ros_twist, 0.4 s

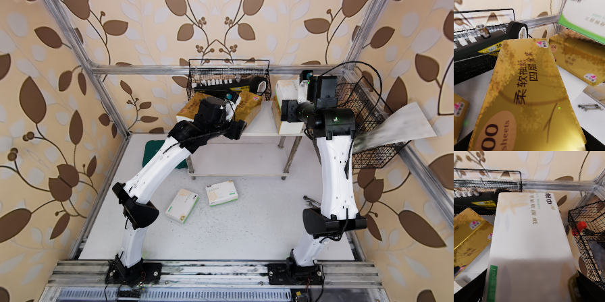R 417 -283 452, 86 2 -51, 3 -100 0, 80. L 430 -83 385, 73 -53 -42, -59 -81 -1, 76. Camera -140 -59 887, 65 1 -76, 0 -100 -1

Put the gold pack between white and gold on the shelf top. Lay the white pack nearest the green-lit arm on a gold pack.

right_twist: {linear: {x: -0.005, y: 0.000, z: -0.001}, angular: {x: 0.01, y: 0.00, z: -0.01}}
right_gripper: {position: 0.075}
left_twist: {linear: {x: -0.002, y: 0.000, z: -0.002}, angular: {x: 0.00, y: 0.00, z: 0.00}}
left_gripper: {position: 0.072}
